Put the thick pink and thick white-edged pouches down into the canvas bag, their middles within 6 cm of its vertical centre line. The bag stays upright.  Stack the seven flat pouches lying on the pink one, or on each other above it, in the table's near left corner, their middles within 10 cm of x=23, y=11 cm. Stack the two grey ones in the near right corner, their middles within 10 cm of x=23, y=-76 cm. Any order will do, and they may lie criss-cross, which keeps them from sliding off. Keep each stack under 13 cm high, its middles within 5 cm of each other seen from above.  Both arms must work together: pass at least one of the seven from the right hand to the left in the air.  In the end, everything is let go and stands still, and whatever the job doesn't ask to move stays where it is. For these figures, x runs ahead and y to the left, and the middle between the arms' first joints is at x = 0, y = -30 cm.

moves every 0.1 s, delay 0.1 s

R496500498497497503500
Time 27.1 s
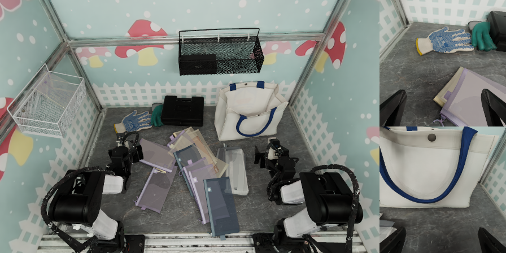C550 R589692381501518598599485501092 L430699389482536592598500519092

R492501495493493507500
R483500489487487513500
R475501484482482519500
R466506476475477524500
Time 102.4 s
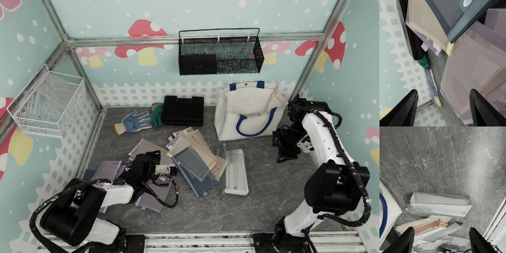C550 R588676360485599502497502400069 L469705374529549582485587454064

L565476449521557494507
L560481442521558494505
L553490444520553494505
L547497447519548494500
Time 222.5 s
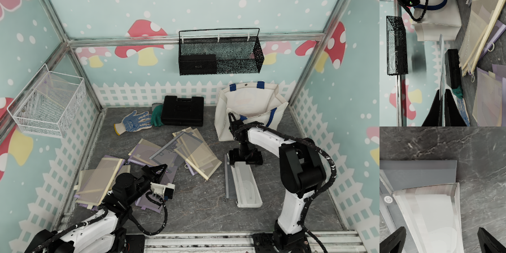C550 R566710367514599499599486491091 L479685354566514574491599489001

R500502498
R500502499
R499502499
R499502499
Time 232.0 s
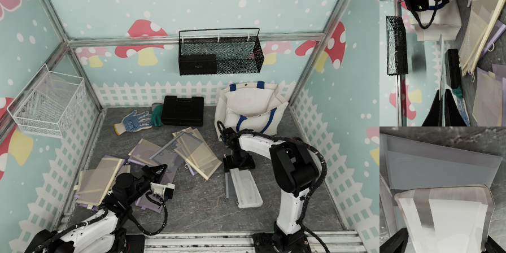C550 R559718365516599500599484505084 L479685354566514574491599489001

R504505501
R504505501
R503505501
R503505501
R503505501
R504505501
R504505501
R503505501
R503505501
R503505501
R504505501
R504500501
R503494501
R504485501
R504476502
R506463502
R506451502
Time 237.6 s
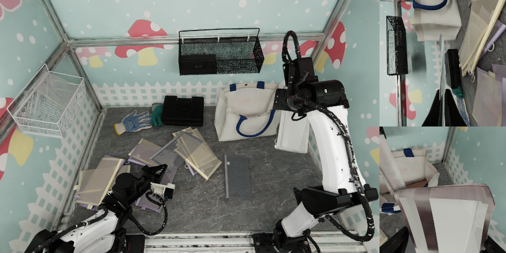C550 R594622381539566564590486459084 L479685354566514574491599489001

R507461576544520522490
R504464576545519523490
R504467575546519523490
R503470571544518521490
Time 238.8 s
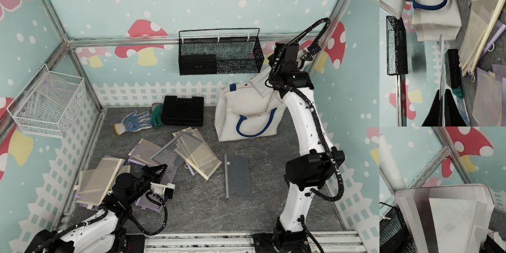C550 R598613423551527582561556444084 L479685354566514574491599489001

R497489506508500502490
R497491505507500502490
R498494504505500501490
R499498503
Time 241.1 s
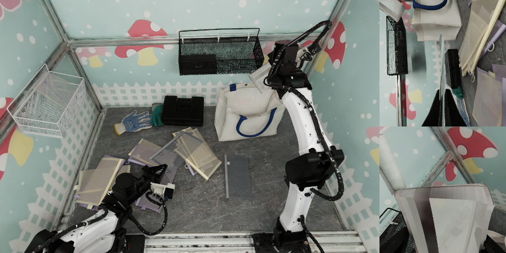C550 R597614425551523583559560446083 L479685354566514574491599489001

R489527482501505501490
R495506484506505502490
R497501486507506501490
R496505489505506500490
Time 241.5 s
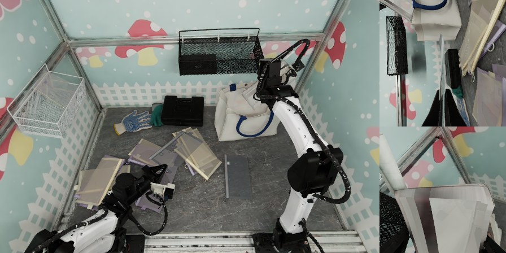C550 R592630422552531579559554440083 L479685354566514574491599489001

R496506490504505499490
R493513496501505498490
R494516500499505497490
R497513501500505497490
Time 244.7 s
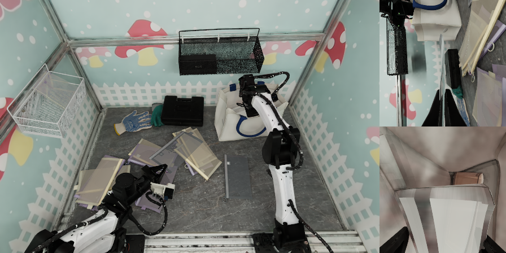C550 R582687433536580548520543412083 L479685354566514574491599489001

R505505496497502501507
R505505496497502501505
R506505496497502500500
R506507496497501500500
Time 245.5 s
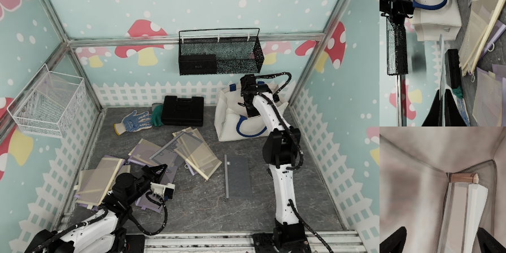C550 R583687433536581546517543411090 L479685354566514574491599489001

R500504498
R499502499
hold
hold
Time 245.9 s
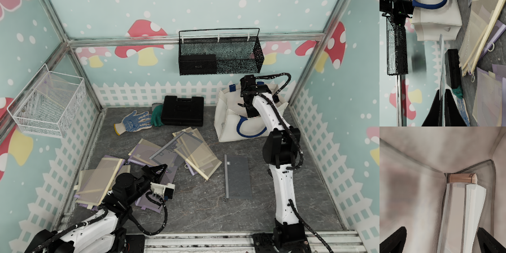C550 R584688432536582545517541411090 L479685354566514574491599489001

hold
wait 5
R500489503503497493500
R499480506505493487500
R500466508508490480500
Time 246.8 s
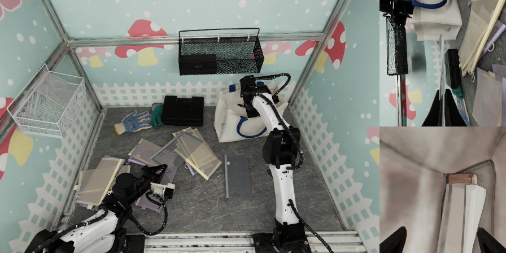C550 R584690432537582544519540410090 L479685354566514574491599489001

R498447511512487476500
R497429512516486473500
R499418512519487472500
R502415508519490472500
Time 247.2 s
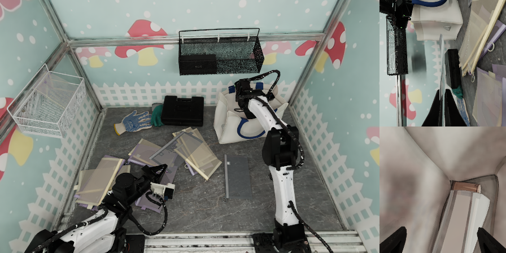C550 R582685433547570553542535416090 L479685354566514574491599489001

R503415504519492473500
R505413494520495476500
R506410485521497479500
R512400474525500487500
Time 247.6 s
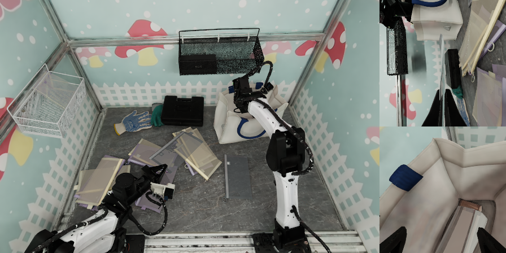C550 R582672431555555563556532423090 L479685354566514574491599489001

R516391466530502495500
R511401461523496497489
R503417459515490496489
R490446459502481490474
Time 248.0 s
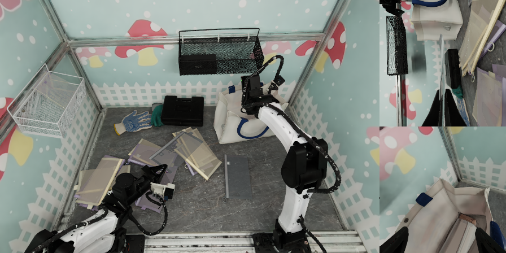C550 R586649420556539573561540431082 L479685354566514574491599489001

R478472459490474485479
R467491459482468481474
R463499458478464478484
R463507458476463477485
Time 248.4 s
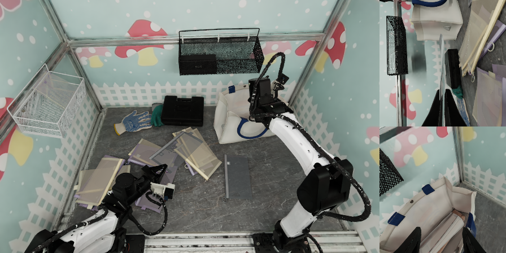C550 R581643407544541580580523444048 L479685354566514574491599489001

R465513458476462476493
R464521462476460476500
R464528463475459476500
R464532466476459477500
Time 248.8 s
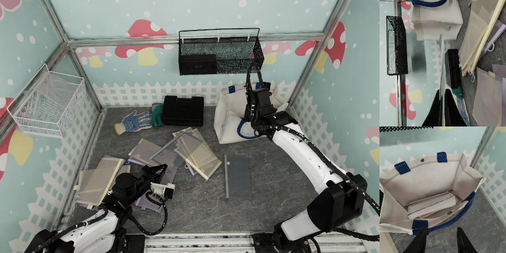C550 R570652393523559578597487481037 L479685354566514574491599489001

R464533467476458478500
R464535468477457480500
R465536468477457482500
R465540469476457483500
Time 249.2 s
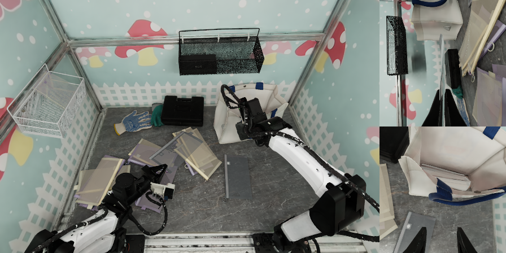C550 R561664385510574567593468521037 L479685354566514574491599489001

R464545469475456484500
R465551469473456485500
R466554467472455486500
R467554466472456489500
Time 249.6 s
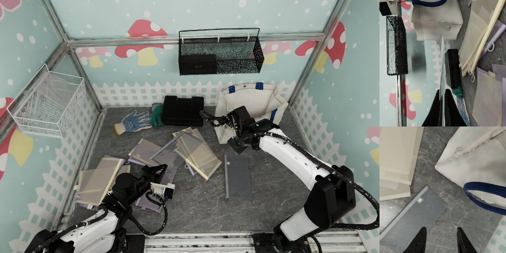C550 R552679376501589546569466564037 L479685354566514574491599489001

R468553465471455491500
R471555465471456493500
R473556465471457494500
R479552474479467497500
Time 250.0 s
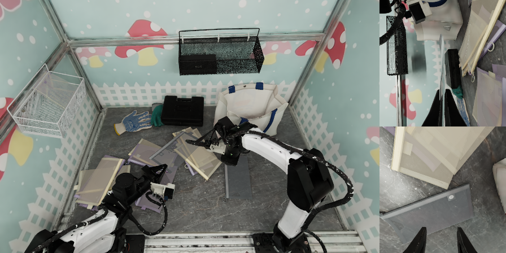C550 R544700367501599515532486594037 L479685354566514574491599489001

R484548483486476500500
R489537492494486503500
R491531498498492504500
R490522502500495505500
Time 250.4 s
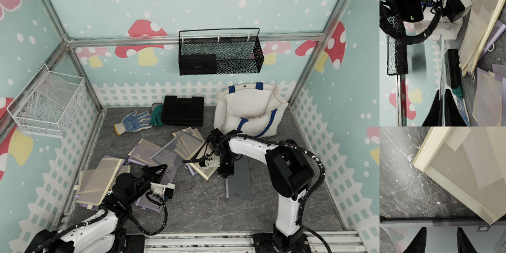C550 R541716361504600498510502599037 L479685354566514574491599489001

R490517504501496505500
R490509503501497504500
R492506501501498504500
R492506501501498504500
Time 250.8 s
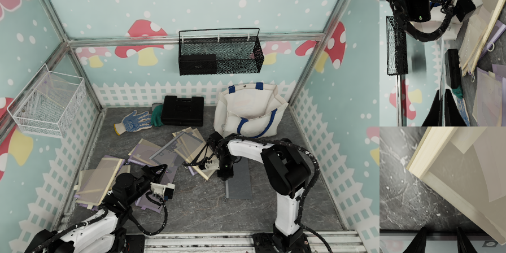C550 R541720361504600498509502600037 L479685354566514574491599489001

R492506501501498504500
R492506501500498503500
R492506501500498503500
R492505501500498503500
R492505501500498503500
R496505501500498503500
R501505501500498503500
R508504500500498503500
R514503499500497503500
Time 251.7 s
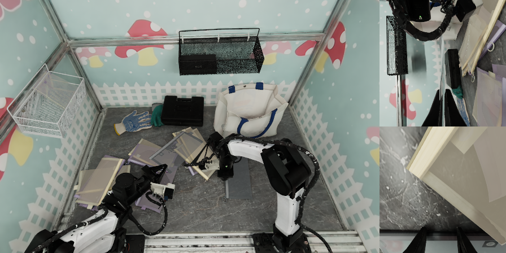C550 R541720361503600498508502600037 L479685354566514574491599489001

R523502499500498503500
R531502499
R537501498
R538500496499497497500
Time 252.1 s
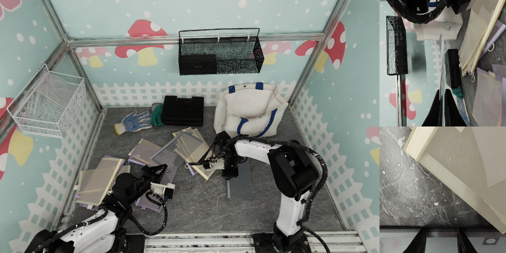C550 R546720361497600499508501600037 L479685354566514574491599489001

R537501495499496497500
R536499495499496497500
R536501495499496497500
R536501495499496498500
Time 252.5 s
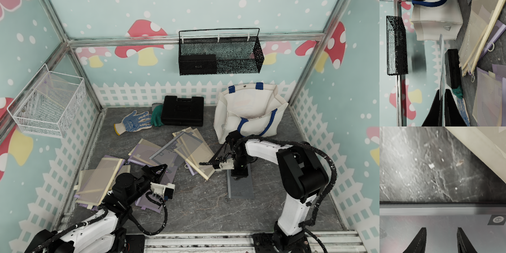C550 R557720361498600499508501600037 L479685354566514574491599489001

R535500494500496498500
R536501494500497498500
R535501494499496498500
R535500495499496498500
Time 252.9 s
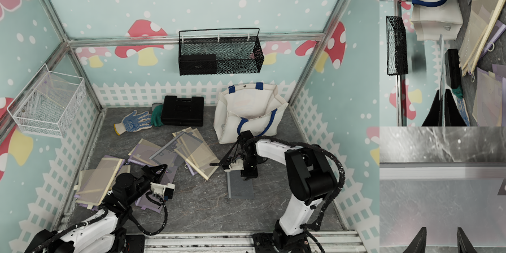C550 R566720361497600499508501600037 L479685354566514574491599489001

R535500495499496498500
R535500494500496497500
R534500494500496497500
R534500494499496498500
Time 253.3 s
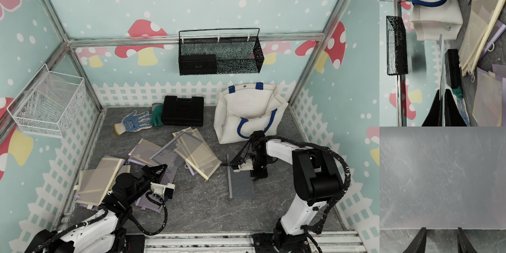C550 R576721360498600499507501600037 L479685354566514574491599489001

R532500496500496499500
R532501496500496499500
R530503495500496500500
R530504495500496499500
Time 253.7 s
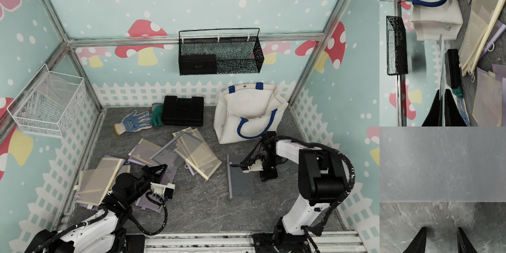C550 R587721360498600499507501600037 L479685354566514574491599489001

R523506495499496499500
R521507495499496498500
R519508494498496498500
R521508494498497498500
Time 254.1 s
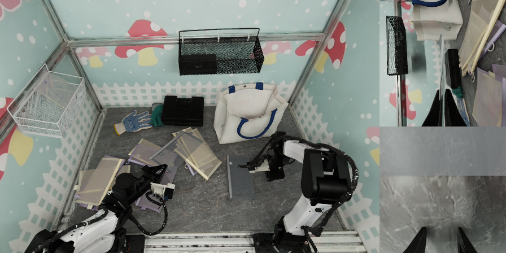C550 R592721360497600501505500600037 L479685354566514574491599489001

R520508494498497498500
R517506493497497497500
R515506493497497497500
R515506492497498497500
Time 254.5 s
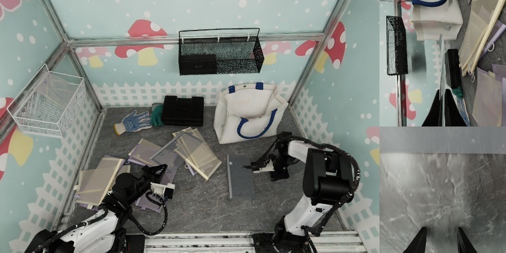C550 R597721360497600501504499600037 L479685354566514574491599489001

R515503492497499498500
R515502492497499498500
R511504493497499499500
R506503494497498499500
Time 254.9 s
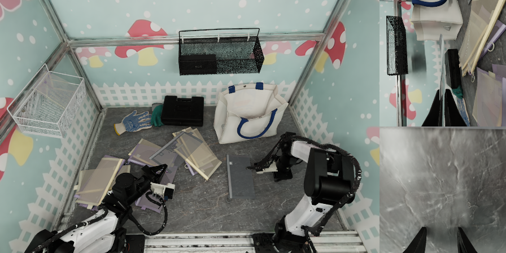C550 R601721360499600501504499600037 L479685354566514574491599489001

R503503495497498500500
R502503495497498500500
R502503495
R502502495
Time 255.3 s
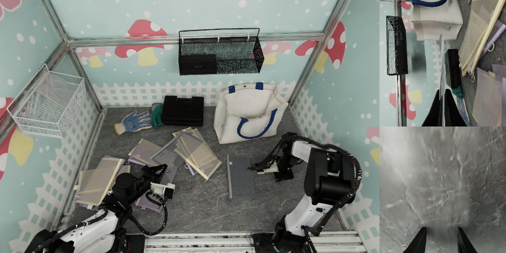C550 R601721359499600501503499600037 L479685354566514574491599489001

R500500500500500500500
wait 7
R497488500
R493477500
R475460507
R457444516
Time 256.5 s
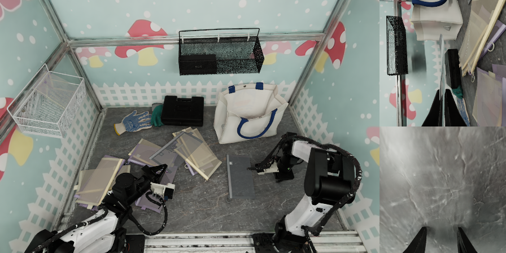C550 R601720359500600499503501600037 L479685354566514574491599489001

R427448522
R408462517499503502500
R397481502496506502500
R396493493494509501500
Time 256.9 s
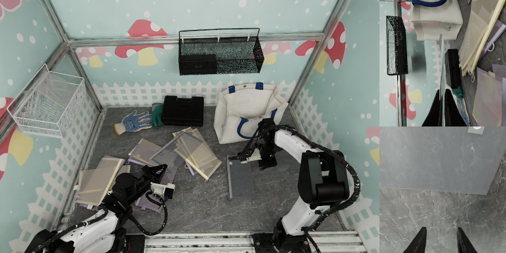C550 R576706368501600504495496600037 L479685354566514574491599489001

R407505484495511501500
R418510482496511501500
R443519485498511501500
R461525492500510502500
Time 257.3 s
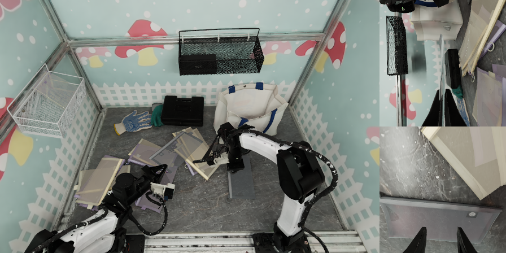C550 R546710362502600498495502600037 L479685354566514574491599489001

R479524499501509503500
R489523502502507503500
R493518503502505503500
R493514504502503503500
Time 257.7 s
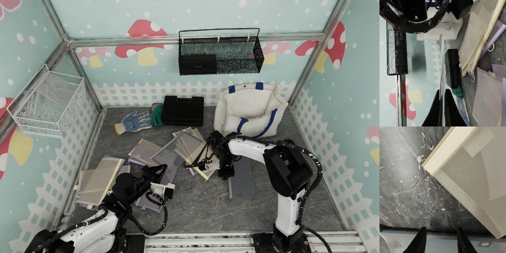C550 R540719360503600497501503600037 L479685354566514574491599489001

R493508504501502503500
R494503504501502503500
R495501503
R495501502
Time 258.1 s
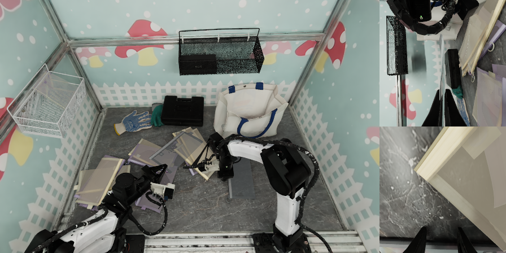C550 R540721361502600498503502600037 L479685354566514574491599489001

R494501501
R494502501
R495502502
R495501502
R499502502
R503502501
R508502501
R512502500
R517502500
R521503498
R527503497
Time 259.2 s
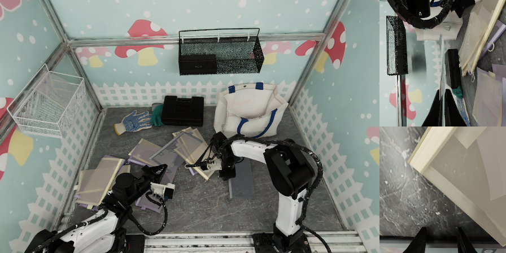C550 R542721361499600499505501600037 L479685354566514574491599489001

R531502497
R534501496499498498500
R535502495499497498500
R535500494499497498500
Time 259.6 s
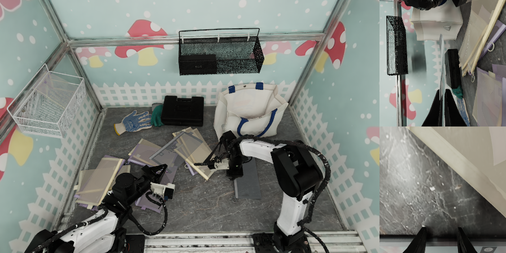C550 R551721362497600499506501600037 L479685354566514574491599489001

R534502494499497498500
R533501494499497498500
R533500494499497498500
R533500494499497498500
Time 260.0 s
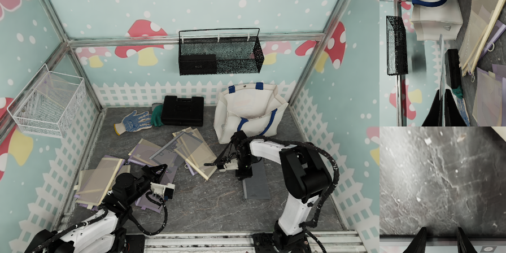C550 R560721361497600499506501600037 L479685354566514574491599489001

R534502494499497498500
R533501494499496498500
R533498494499496498500
R533500494499496498500
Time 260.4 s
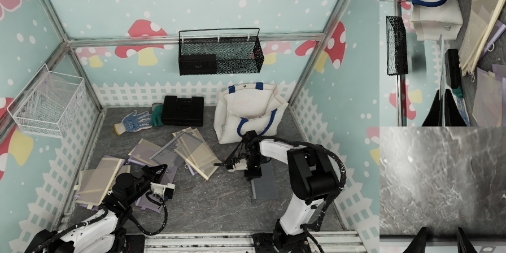C550 R570721361497600499507501600037 L479685354566514574491599489001

R532499493499496498500
R531500493499496499500
R531500494499496499500
R536501494499496499500
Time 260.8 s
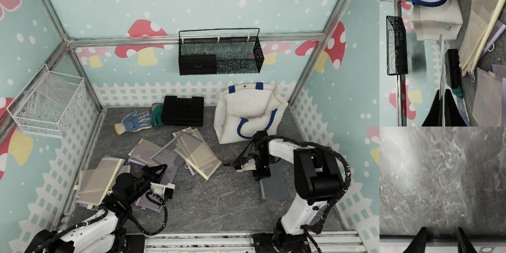C550 R578721361499600499507501600037 L479685354566514574491599489001

R541501493499497500500
R535503493499496499500
R528505493499495499500
R521504494499495499500
